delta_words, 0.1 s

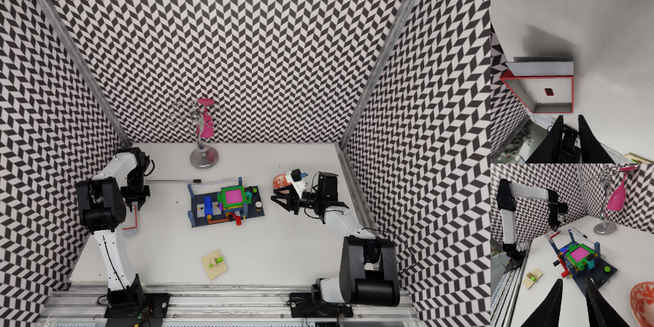R 105 701 424, -93 22 30, 36 29 89, 33. L -453 815 435, -24 89 -38, 88 37 31, 21. Camera 880, -1 77 63, 100 1 0

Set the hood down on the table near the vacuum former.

R close 1 L left 2 down 13 near 2 tipaway 1 close 1
